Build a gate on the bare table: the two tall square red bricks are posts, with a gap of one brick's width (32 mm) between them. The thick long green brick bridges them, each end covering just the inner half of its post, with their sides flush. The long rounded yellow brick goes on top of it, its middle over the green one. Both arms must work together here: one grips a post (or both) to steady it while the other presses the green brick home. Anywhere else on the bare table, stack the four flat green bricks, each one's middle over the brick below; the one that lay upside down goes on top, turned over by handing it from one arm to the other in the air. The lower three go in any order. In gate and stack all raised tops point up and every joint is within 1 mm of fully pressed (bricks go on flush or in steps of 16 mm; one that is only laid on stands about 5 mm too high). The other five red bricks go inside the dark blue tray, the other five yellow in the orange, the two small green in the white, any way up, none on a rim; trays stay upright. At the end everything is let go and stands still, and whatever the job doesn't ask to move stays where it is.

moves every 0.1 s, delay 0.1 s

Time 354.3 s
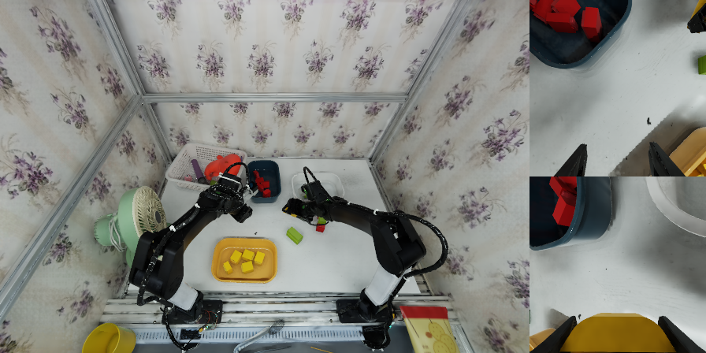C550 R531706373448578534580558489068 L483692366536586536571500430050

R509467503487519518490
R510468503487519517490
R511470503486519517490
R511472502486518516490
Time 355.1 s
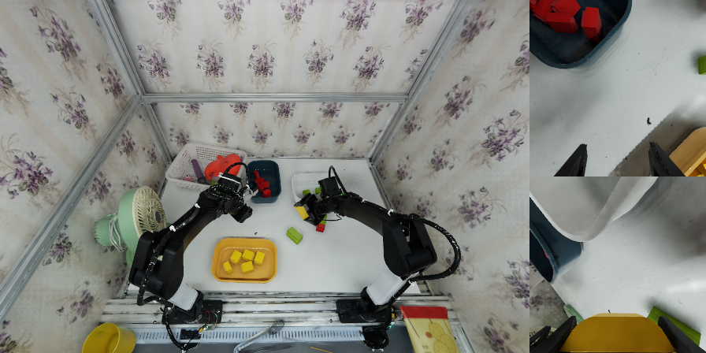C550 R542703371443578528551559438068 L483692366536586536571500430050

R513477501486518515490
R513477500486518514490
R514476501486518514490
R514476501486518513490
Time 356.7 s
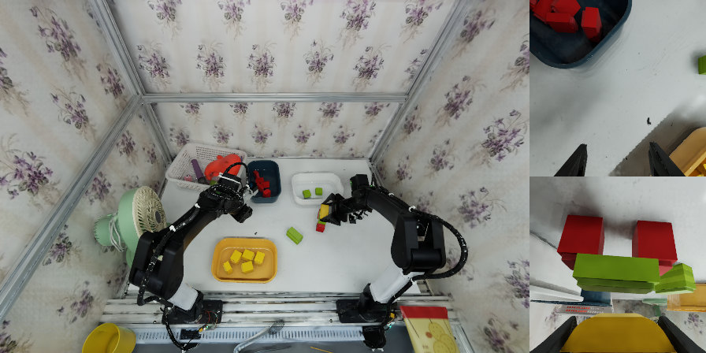C550 R563701368435574517478504402068 L483692366536586536571500430050

R502499502497505505490
R501499502498504504490
R500500501499502504490
R498502501500501504490
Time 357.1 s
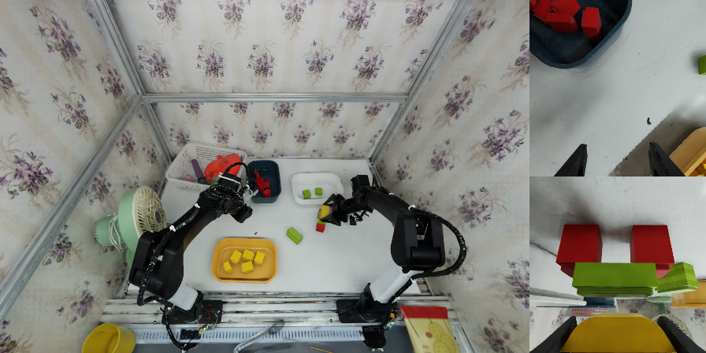C550 R564701369435574517474500403068 L483692366536586536571500430050

R498501501500501503490
R498499501501501503490
R498496502502500503490
R498496502502500503490
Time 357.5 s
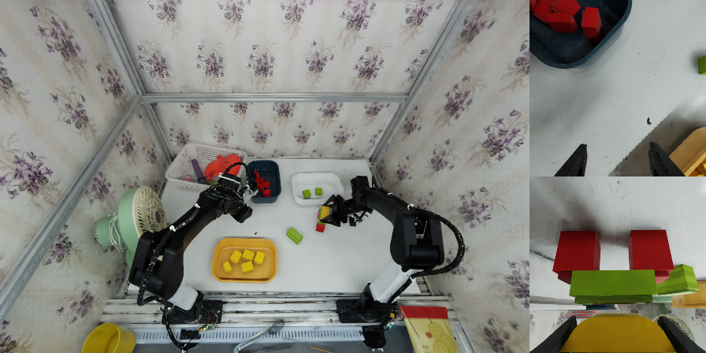C550 R564703368435574517474499403068 L483692366536586536571500430050

R498495501502500503490
R498495501502500503490
R498496501
R499496501
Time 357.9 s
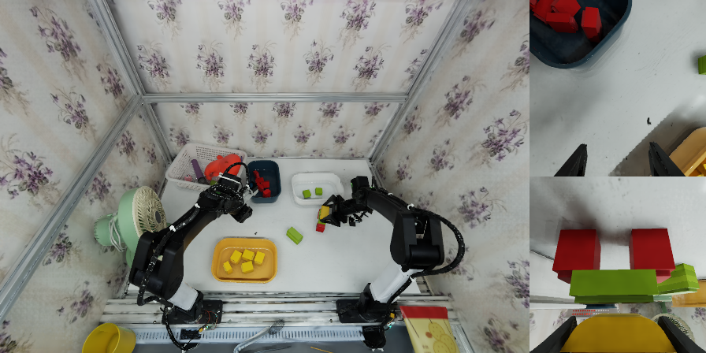C550 R564703368434573517474499403068 L483692366536586536571500430050

R499496501
R500497500
R500498500
hold
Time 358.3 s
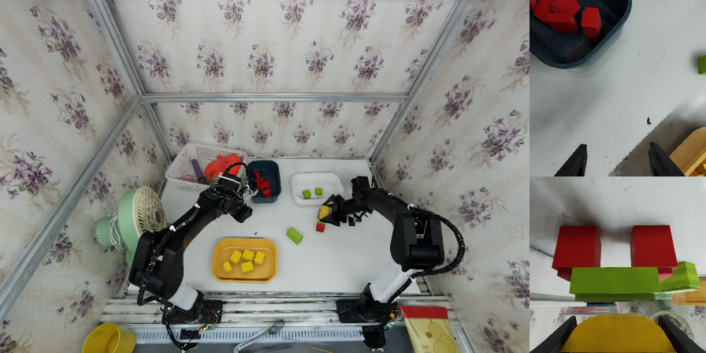C550 R564702369433572517474499403068 L483692366536586536571500430050

R500498500
R500498500
R500498500
R500498500
R500498500
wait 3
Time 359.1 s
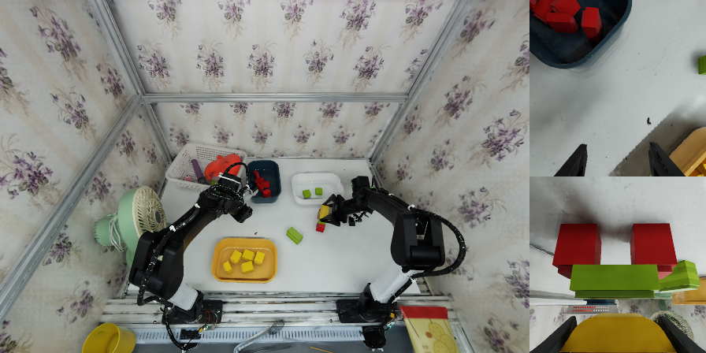C550 R564702369433572518474500403068 L483692366536586536571500430050

hold
R500502501
R501504502
R501504502
R501504502
R501504501
R501504501
R500504501
R501504501
R500504501
R500504501
R500504500
R500504500
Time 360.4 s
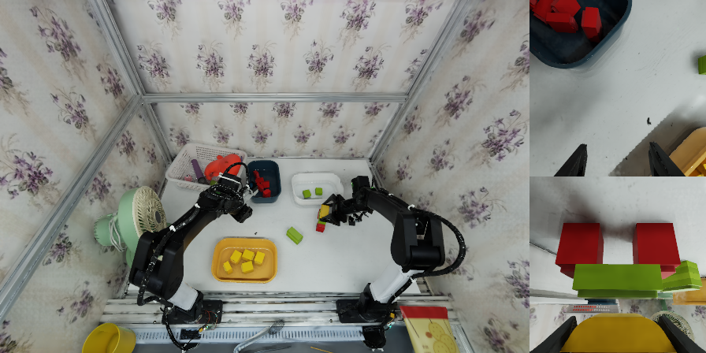C550 R564702369433572519474500403068 L483692366536586536571500430050

R500503500
hold
hold
hold
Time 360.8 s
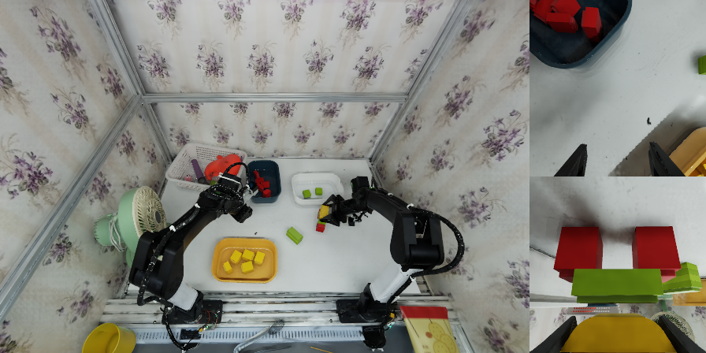C550 R564703369433572518474500403068 L483692366536586536571500430050

hold
R500501500
R501503500
R501504500
R501505500
R500505499
R500504499
R500504499
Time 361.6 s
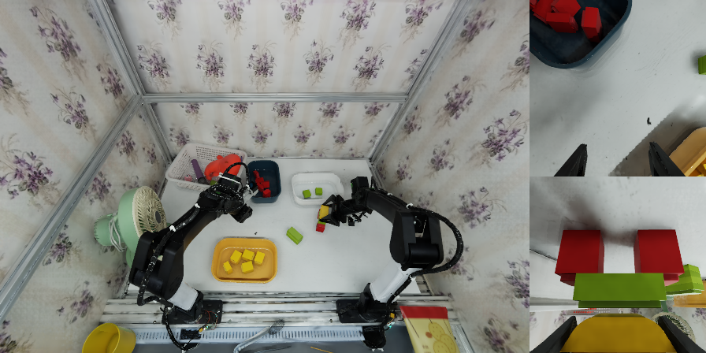C550 R564704369433572518474500404068 L483692366536586536571500430050

R500503499
R500504498
R500503498
R500504498
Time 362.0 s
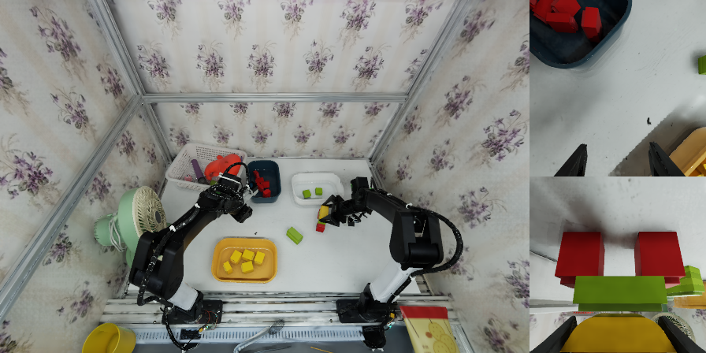C550 R564704369433572518474500404068 L483692366536586536571500430050

R500503499
R500504499
R500503499
R500503498
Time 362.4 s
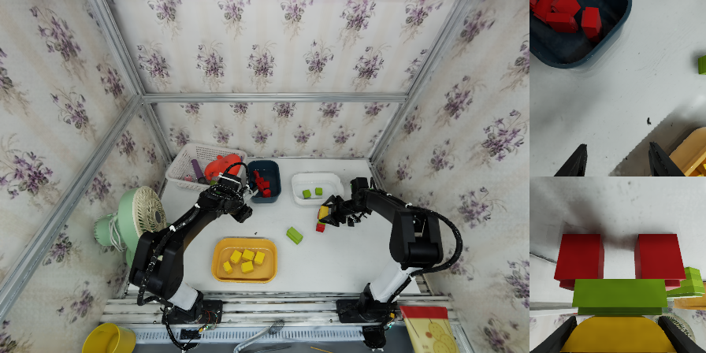C550 R564705370433572518474500404068 L483692366536586536571500430050

R500502498
R500502498
R500502498
R501501498
R501501498
R501501498
R501501498
R501501498
R501501498
R501501498
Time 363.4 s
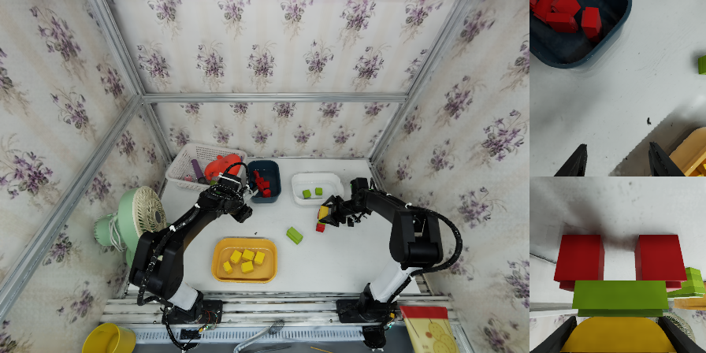C550 R564705370432571519474500404068 L483692366536586536571500430050

R500501498
hold
R500498499
R501495499
R500492499
R500488499
R500486500
R500483502
R500485504
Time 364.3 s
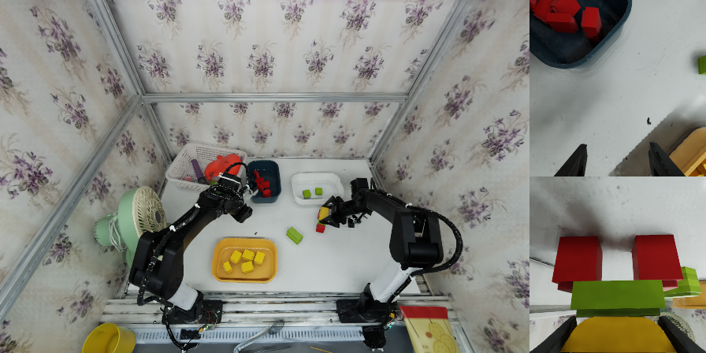C550 R564705368433572516474497404068 L483692366536586536571500430050

R499486505503500500490
R499488507504500500490
R499489507504500500490
R499490507504500500490
R499491507504500500490
R499491507504500500490
R500491507504500500490
R500491507504500500490
R499491506504500500490
R499491506504500500490
R500491506504500500490
R500492506503501500490
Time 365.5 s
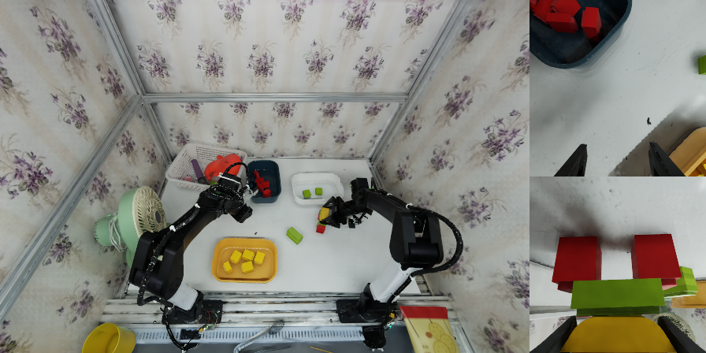C550 R564705368433573516473497404068 L483692366536586536571500430050

R499493505503500501490
R499495504
R499497503
R499498502
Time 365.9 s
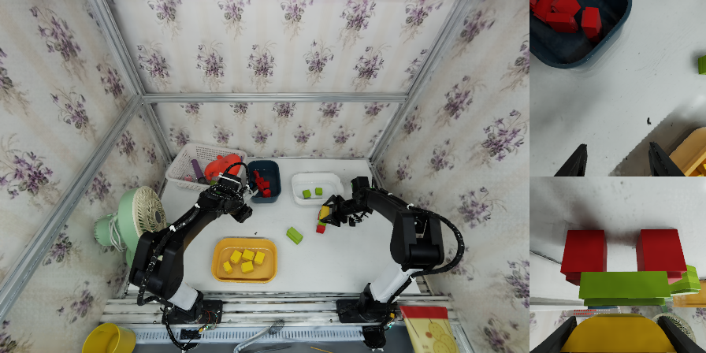C550 R564703369434573518473499404068 L483692366536586536571500430050

R499498501
hold
hold
hold
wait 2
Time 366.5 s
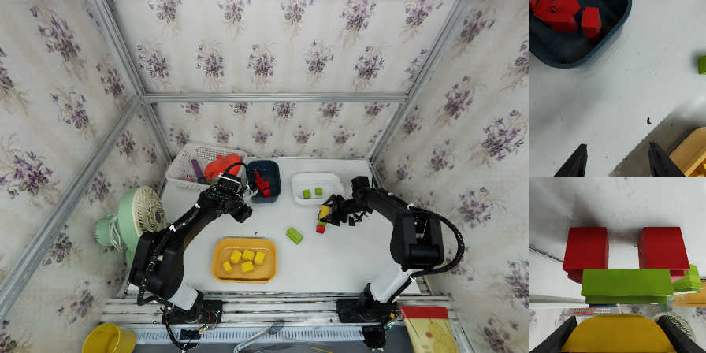C550 R564703369433572518473499404068 L483692366536586536571500430050

hold
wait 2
R500501497
R500501494
R500501493
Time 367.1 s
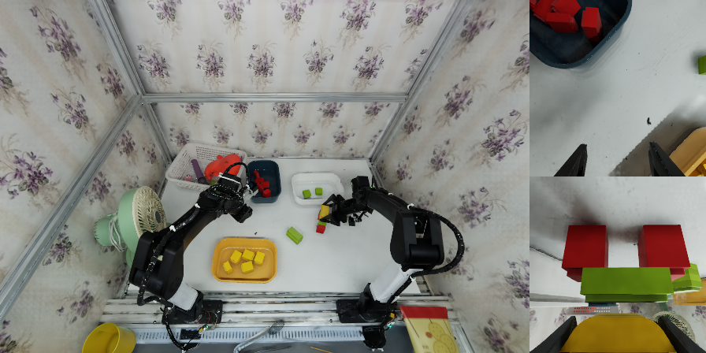C550 R564702369433572518474500404068 L483692366536586536571500430050

R500502493
R500504493
R500506493
R500507493
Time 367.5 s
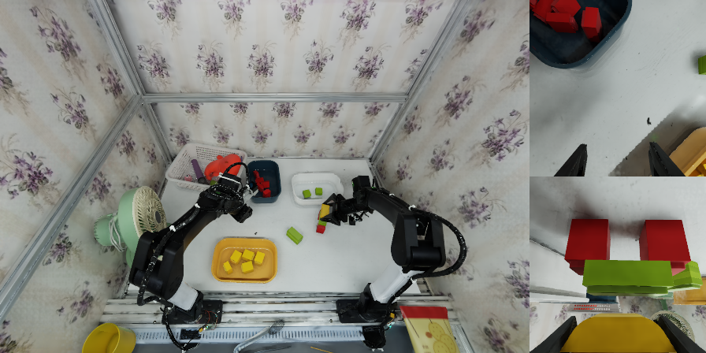C550 R564701369433571519474501404068 L483692366536586536571500430050

R500507493
R500505495
R500503497
hold
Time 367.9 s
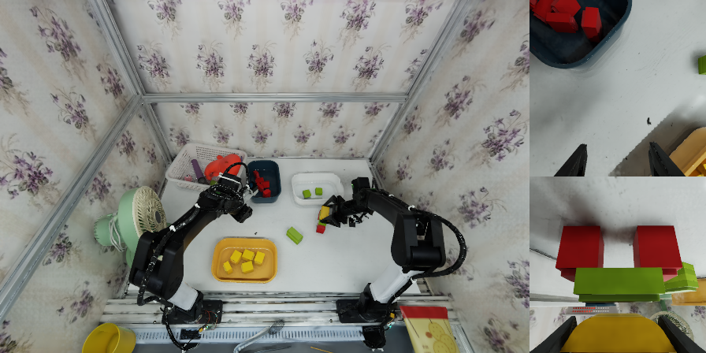C550 R564703368433572518474499404068 L483692366536586536571500430050

hold
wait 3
R500501500
R501503500500501500490
R501504500
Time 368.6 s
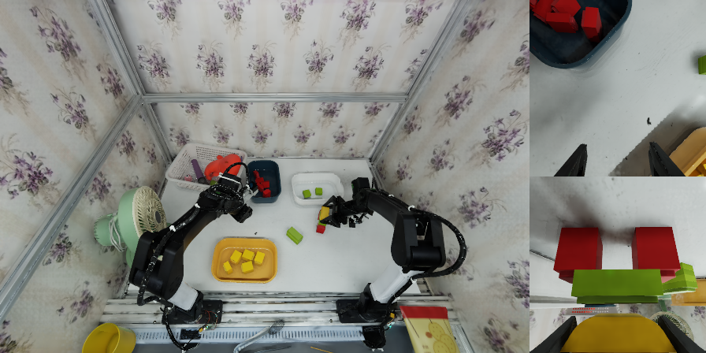C550 R564703367433572518474499404068 L483692366536586536571500430050

R500504500
R500502501
R501502502
R501502502
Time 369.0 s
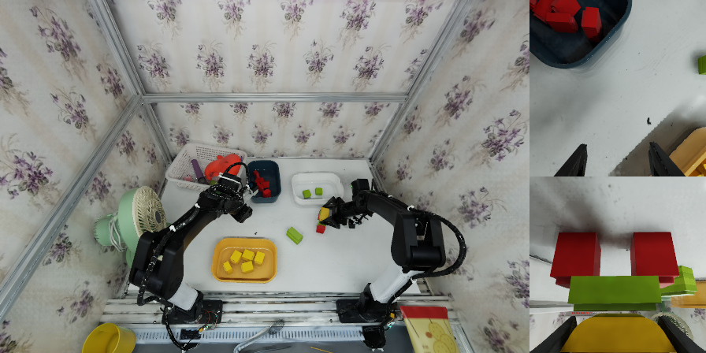C550 R564704367433572518474499404068 L483692366536586536571500430050

R501502501
R500503501
R500503500
R500503500
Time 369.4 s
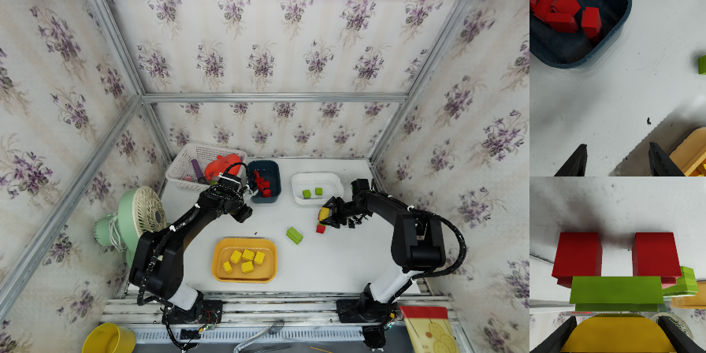C550 R564704367433572518474500404068 L483692366536586536571500430050

R501504500
R501503501
R500503501
R500503501
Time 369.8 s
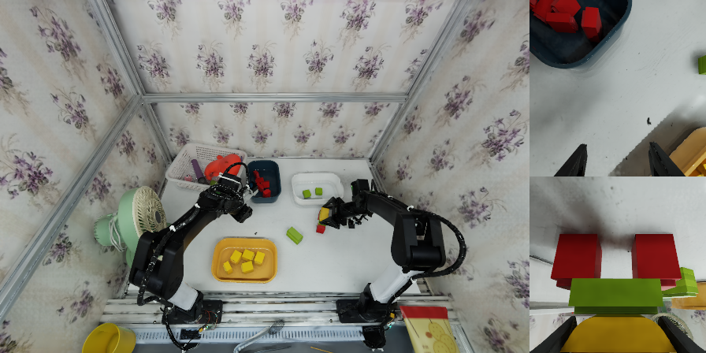C550 R564705367433572519474500404068 L483692366536586536571500430050

R501503501
R501503500
R500503500
R500503500
R500503500
R501503500
R500503500
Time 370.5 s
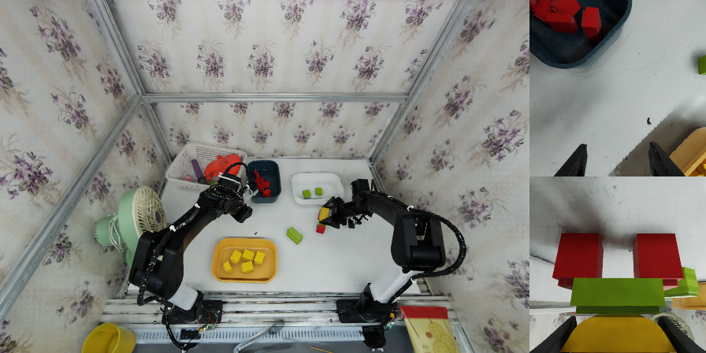C550 R564704368433572519473500404068 L483692366536586536571500430050

R500503499
R500503500
R501502500
hold
hold
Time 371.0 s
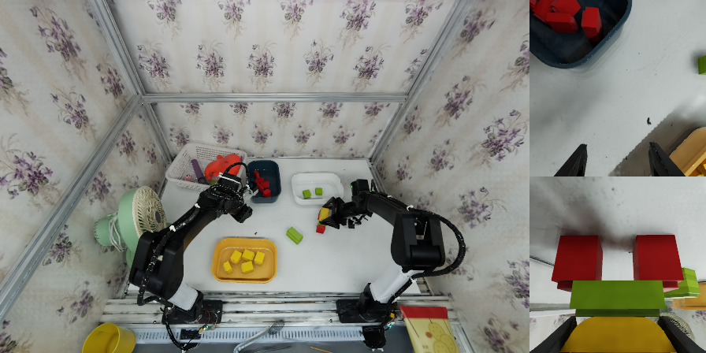C550 R564705368433572519473500404069 L483692366536586536571500430050

hold
R501503498499500499490
R502505497498500498490
R504514493495501496490
R507522490492501494490
R507524489492501494490
R507524489492501494490
R507526489492501493490
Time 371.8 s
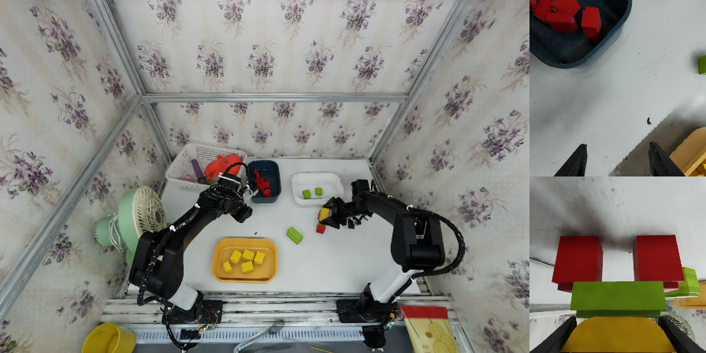C550 R564705368432571519473499404069 L483692366536586536571500430050

R507527488492501493490
R507528488492501492490
R508528488492501492490
R509528489492501491490
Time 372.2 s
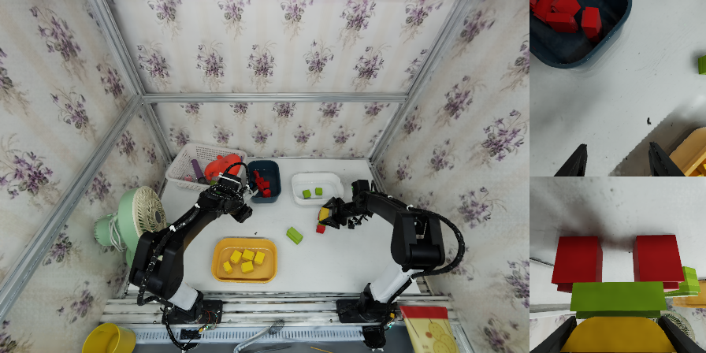C550 R564705368431570519473499404069 L483692366536586536571500430050

R509528489492501491490
R509525489492501491490
R509525489492502491490
R509525489492502491490
R509525489493501491490
R509525489492502491490
R506514493496501494490
R503503498499500497490
R502502499500500497490
R501500499
hold
R502500499
R502500499
R502500499
R502500499
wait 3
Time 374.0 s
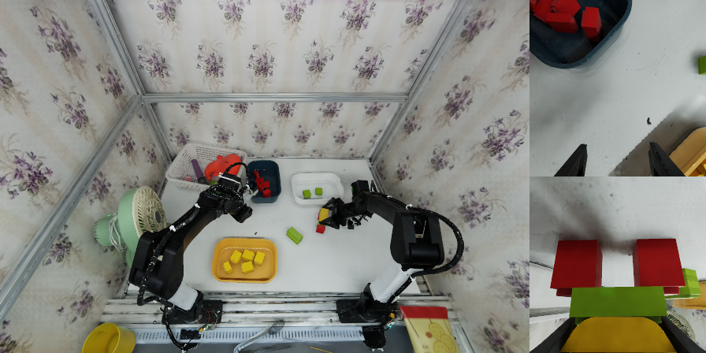C550 R564706368431570518473498404069 L483692366536586536571500430050

hold
hold
hold
hold
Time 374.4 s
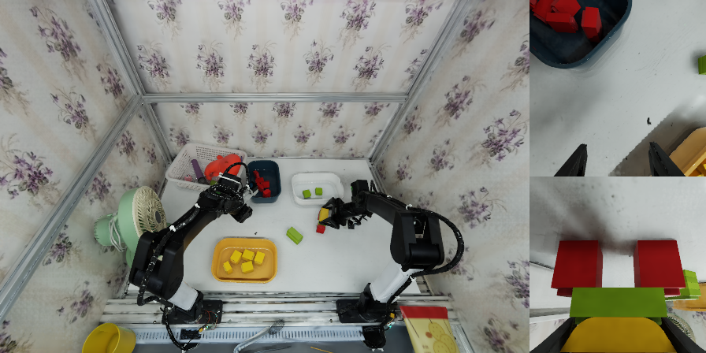C550 R564706368433572518473499404069 L483692366536586536571500430050

hold
hold
hold
hold
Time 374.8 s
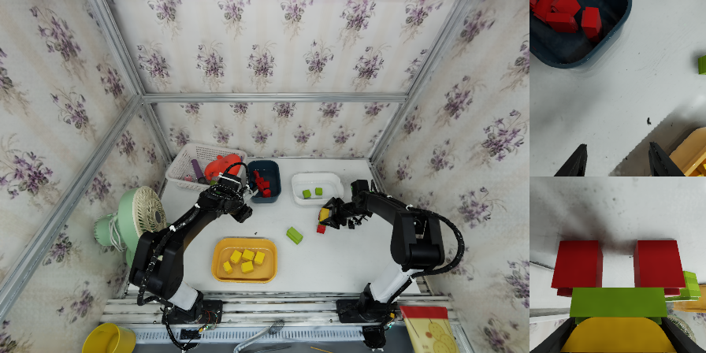C550 R564706368433572519473499404069 L483692366536586536571500430050

R500500500500500501522
R500500500500500501522
R500500500500500501519
R497497502502500503500
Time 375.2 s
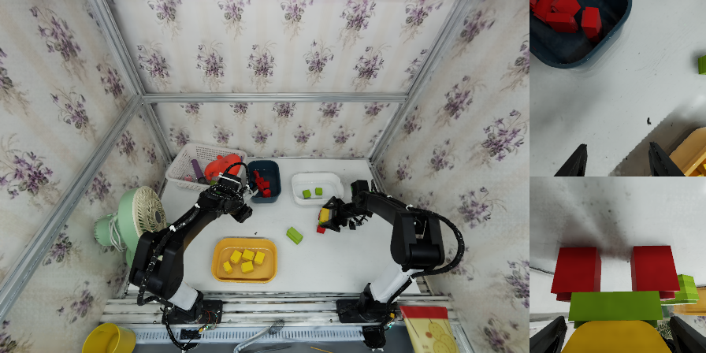C550 R565707367435574517472498404089 L483692366536586536571500430050

R496497502502499503500
R496497502502499503500
R498494501502499503500
R501492500501500503500
